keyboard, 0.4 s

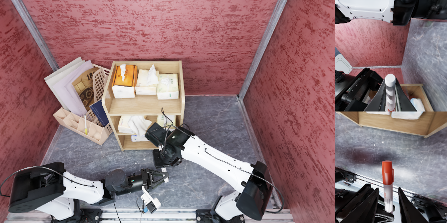R -23 713 312, -22 97 11, 95 19 23, 43. L -12 718 260, 97 1 24, -1 100 0, 16. Camera 905, 0 77 64, 100 0 0

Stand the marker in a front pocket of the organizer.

R> d10 r32 s2 i7 q2 j4 z2 L> x5
